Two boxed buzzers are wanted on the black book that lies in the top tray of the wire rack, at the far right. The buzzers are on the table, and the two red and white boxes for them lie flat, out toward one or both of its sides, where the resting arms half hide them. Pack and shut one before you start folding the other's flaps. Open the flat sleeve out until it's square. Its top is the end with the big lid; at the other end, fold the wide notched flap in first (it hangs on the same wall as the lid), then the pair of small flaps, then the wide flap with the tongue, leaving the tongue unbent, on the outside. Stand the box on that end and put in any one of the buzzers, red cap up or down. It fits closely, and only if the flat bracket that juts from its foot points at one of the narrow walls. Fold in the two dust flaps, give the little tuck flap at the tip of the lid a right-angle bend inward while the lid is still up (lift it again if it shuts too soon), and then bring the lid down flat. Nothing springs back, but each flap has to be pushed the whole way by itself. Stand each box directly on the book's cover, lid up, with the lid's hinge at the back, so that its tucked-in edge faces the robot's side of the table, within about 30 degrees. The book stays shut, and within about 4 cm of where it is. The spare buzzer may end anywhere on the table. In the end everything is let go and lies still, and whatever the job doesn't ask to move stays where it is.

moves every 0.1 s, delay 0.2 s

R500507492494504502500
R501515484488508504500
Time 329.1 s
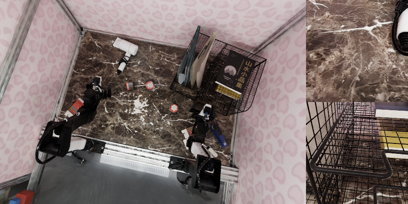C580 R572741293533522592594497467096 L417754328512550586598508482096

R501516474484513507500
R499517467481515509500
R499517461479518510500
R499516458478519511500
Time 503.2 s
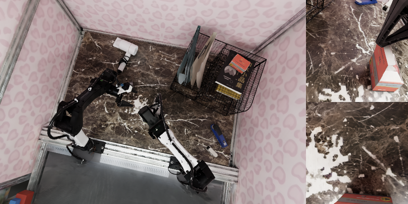C580 R495743280493588547596518479000 L471738301588533467473477406096

R498518478500502493500 L496496506501507497500
R498520478503503491500 L497499497497505498500
R498523481504503491500 L498502490493503500500
R499527485504504492500 L499503492493502500500
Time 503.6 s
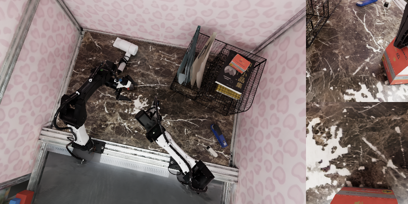C580 R492747273497588547597513481000 L470736306587533465467488406096

R501529488503504493500 L500503494493501500500
R501530488502503493500 L500503495493501500500
R503521491502503495500 L501502496493501500500
R504512496502503497500 L501500497495500500500
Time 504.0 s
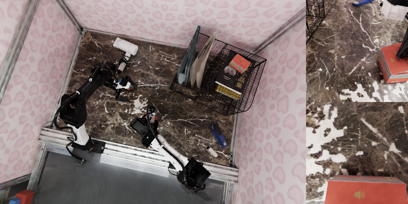C580 R490754269503588548598507481000 L469737305587533463466486407096

R505509497501503498500 L501498498
R506509497 L501498498
R503505496500501499500 L500499498
R501501497501500500500
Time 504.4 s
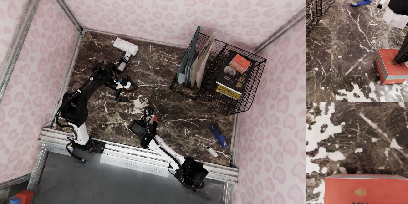C580 R490755269505587550598507479000 L469737304587531462466482408096

R502490498504500503500
R503479500507501506500
R502479498512500505519
R500480497518499503519
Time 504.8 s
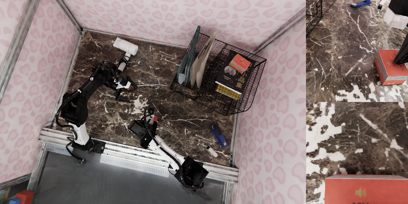C580 R490755269504586551597508479000 L470737304587531462466482408096

R499488493520498500534
R501492491520498498520
R501491492520499499529
R501489493520499500520 L500498501
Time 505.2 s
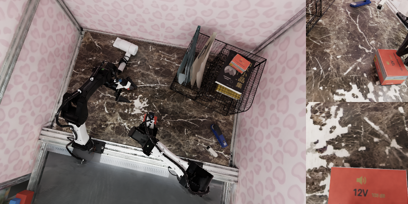C580 R490754265501578562598510486038 L469738304587531461466481408096

R501487498515501502510 L500498501
R502488499514501502520 L500498501
R502489498514501502520 L501498501
R502491495513500501511 L500498501
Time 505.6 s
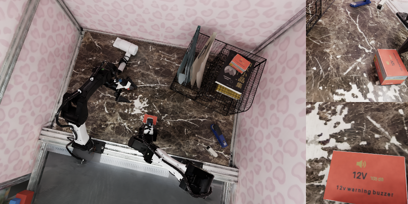C580 R489754261500569573599509491071 L469738304587531461466481408096

R502491497510500501500 L500498501
R502490499510501501519
R503491498510500501519
R503493495511500500510
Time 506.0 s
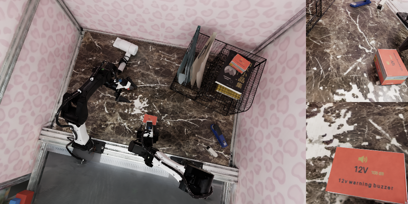C580 R489754259500564577599509493086 L469737304587531462466481408096

R503493495510500500500
R503492498509500501500
R503492501507501501500
R504493502505502501500
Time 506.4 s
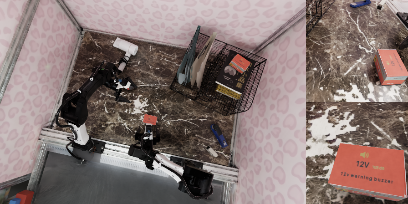C580 R489754257498558581600508497095 L469737304587531462466481408096

R503492502504502501500
R503493502503501501500
R503493502503501501500
R502494501
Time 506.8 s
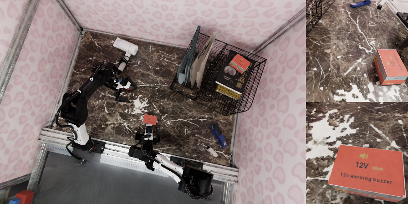C580 R489754257499557582600508496095 L469737304587531462466481408096

R502495501
R501498500
hold
hold
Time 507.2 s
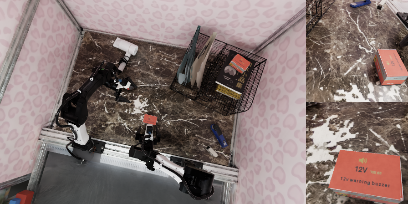C580 R490752258499555584600509496095 L469737304587531462466481408096

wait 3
R501506507499503498500
R502511515498507497500
R503515520498508496500
R502515522498509496500
R501513520498508497500
